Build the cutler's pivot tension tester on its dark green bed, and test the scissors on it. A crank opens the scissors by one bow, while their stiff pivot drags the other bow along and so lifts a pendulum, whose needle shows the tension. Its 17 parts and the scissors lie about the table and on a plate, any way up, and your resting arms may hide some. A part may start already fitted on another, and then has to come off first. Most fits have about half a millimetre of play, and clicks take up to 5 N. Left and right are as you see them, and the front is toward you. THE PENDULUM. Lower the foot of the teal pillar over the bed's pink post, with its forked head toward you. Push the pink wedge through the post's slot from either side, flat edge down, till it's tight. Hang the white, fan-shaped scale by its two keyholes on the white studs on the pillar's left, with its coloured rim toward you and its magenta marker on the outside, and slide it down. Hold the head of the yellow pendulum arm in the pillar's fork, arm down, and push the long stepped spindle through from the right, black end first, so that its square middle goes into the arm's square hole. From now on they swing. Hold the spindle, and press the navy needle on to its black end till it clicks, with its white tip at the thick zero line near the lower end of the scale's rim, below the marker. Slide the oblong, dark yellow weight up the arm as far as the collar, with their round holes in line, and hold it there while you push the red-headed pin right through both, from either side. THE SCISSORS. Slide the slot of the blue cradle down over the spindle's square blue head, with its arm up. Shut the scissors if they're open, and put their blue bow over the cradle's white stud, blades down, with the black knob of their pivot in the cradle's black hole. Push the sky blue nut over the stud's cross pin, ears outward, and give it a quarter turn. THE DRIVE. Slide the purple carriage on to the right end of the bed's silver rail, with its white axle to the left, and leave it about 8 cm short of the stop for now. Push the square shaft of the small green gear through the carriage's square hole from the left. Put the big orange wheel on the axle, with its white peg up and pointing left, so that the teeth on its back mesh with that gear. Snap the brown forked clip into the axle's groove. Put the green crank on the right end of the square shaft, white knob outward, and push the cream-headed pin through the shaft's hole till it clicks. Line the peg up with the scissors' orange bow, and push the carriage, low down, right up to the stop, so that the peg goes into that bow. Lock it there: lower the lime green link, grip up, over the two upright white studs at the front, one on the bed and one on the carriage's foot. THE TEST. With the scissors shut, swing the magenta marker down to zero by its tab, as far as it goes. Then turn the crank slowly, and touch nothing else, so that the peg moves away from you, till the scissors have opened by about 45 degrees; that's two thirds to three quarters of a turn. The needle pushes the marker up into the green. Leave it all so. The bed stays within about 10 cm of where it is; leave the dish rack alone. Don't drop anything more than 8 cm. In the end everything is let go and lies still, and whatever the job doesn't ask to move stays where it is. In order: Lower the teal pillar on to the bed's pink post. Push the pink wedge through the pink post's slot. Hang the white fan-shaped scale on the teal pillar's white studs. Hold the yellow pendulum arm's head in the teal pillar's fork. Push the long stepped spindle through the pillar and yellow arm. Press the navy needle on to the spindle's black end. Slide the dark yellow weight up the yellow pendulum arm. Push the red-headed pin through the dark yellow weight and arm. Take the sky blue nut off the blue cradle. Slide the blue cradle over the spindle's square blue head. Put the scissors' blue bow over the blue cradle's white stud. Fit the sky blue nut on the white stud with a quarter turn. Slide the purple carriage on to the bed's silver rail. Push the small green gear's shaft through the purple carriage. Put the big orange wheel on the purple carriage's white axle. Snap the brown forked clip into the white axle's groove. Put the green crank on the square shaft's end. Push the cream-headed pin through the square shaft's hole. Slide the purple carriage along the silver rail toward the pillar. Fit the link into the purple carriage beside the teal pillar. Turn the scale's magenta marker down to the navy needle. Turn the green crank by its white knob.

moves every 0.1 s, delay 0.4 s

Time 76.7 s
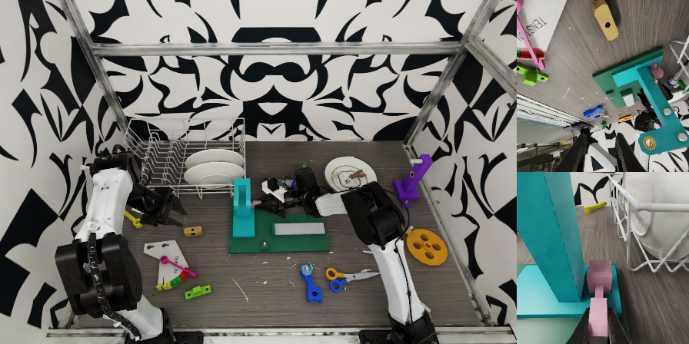C551 R501713389403526499499500600014 L453678354556583504528477593026

R477504479497492501490
R481503483498494500490
R481503483498494500490
R484503486498495500490
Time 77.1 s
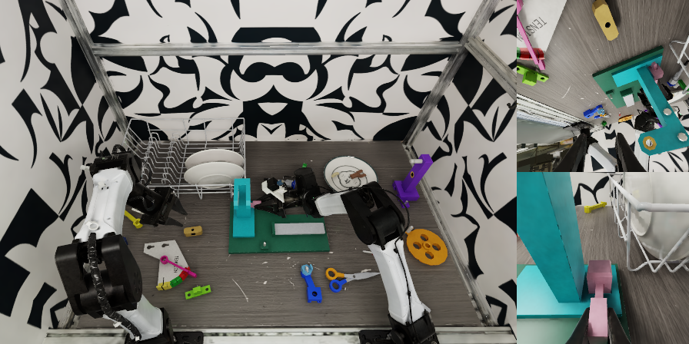C551 R501713389403526499499500600014 L453678354556583504528477593026

R486502489498496500490
R488502491498497500490
R490502493498497500490
R492502495499498500490
R494502497
R495501500499499500490
R495501500
R495501499
R495501499
R495501499
R495501499
R495501499
R495501499
R495501499
R495501499
R496509496496499498490
R497517492493499497490
R499524489491499495490
R500531485488499494490
R494528481489497495490
R488524477490495496490
R482521473491493497490
R477518469492491498490
R477518469492491499490
R477518469492491500490
R477518470492491498490
R478518470492491495490
R479518470492491496490
R479518469492491497490
R483514475494494498490
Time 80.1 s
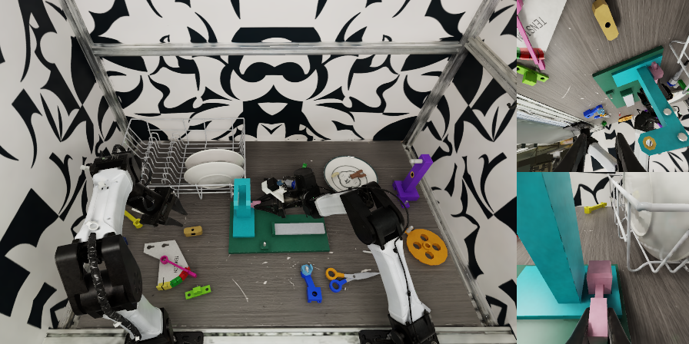C551 R501713389403525499499500600014 L453678354556583504528477593026

R487511480495495499490
R489509484496496499490
R489509485496496499490
R491507487497497499490
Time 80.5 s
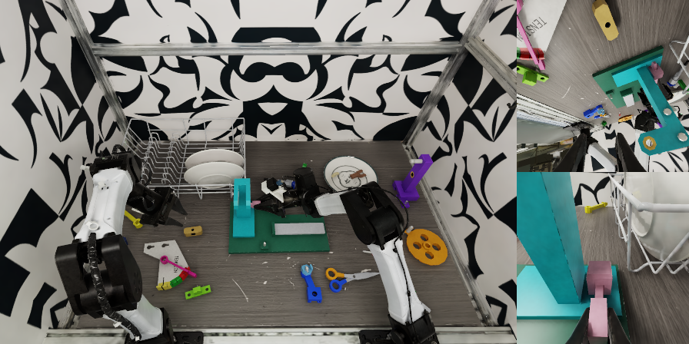C551 R501713389403526499499500600014 L453678354556583504528477593026

R492505490497498499490
R493504492498499500490
R494503494
R496501496499500500490
R497500499
R497499499500501500490
R497499499
R497500499
R497500499
R497499499
R497499499
R497499499
R497500499
R497500499
R497500499500501500519
R497499499500501500519
R497500499499501500516
R502513494493501496500
R506525492489501494500
R507528492488501494500
R507527491488500494500
R506526492489500494500
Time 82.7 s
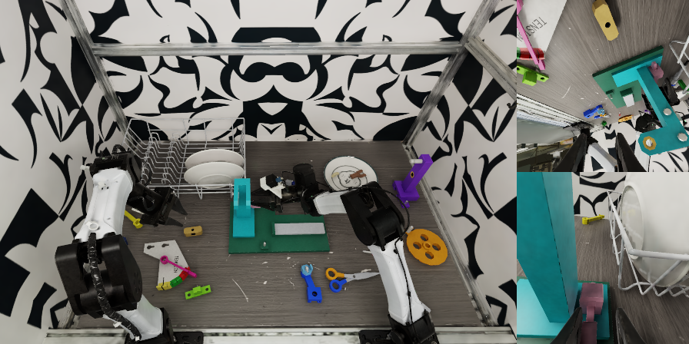C551 R498706391402520501499489599031 L453678354556583504528477593026

R506522493491500495500
R504518495494500497500
R503514496496500498500
R501510498
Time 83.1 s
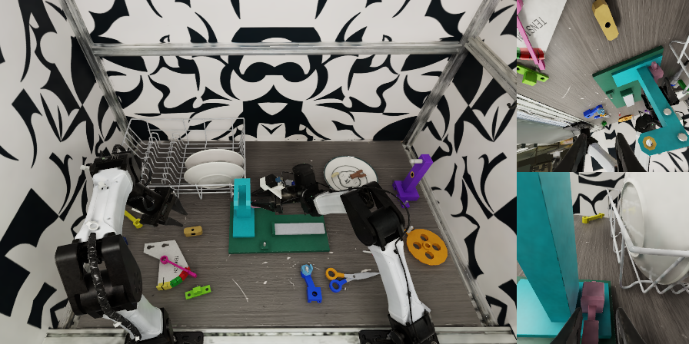C551 R499708390403523500499494600031 L453678354556583504528477593026

R501506499
R500502500
hold
hold
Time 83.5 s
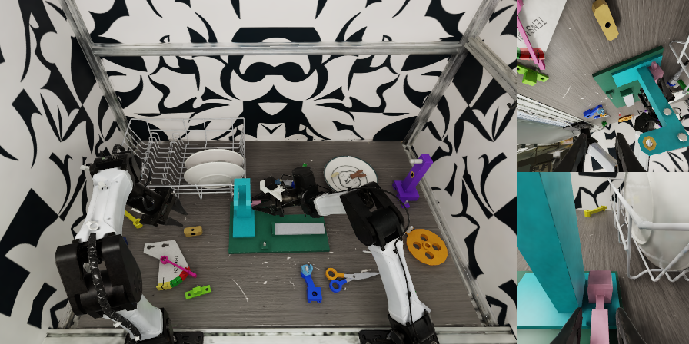C551 R499711389403525499499499600031 L453678354556583504528477593026

hold
R512498499501498500500 L499505492502515502500
R523497496500497500500 L498510484504530504500
R534494496 L496517478505544505500
R540487499 L494522476505553506500
R541482499 L493522476505557507500
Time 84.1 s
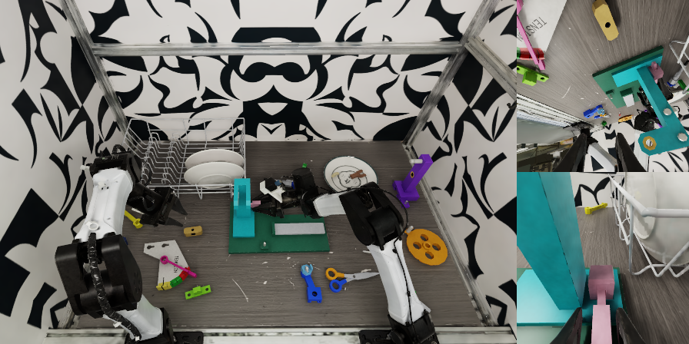C551 R500713389403526499499500600031 L453678354556583504529477593026

R539479497 L492521477505559507500
R538474499502498501500 L489519479506559507500
R537469502504499502500 L487520480505559507500
R525469502504499503500 L486520480504558507500
